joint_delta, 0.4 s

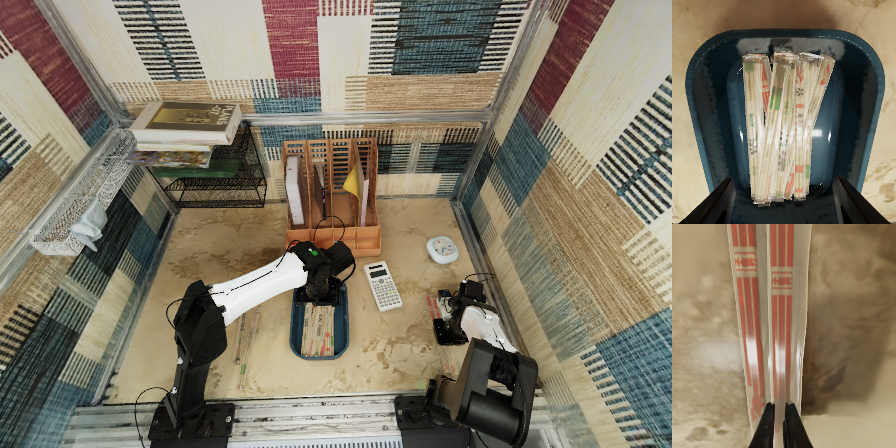R joints -24 73 31 -40 -2 -24, 183 -377 16, 12 -1 -99, 0 -100 1, 9. L joints -54 117 105 -73 -6 -51, 262 -15 115, 10 1 -100, -2 -100 -1, 69. Camera -112 -59 915, 63 -1 -77, -3 -100 -1

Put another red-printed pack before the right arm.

R496498499513482494491 L500500500500500500501
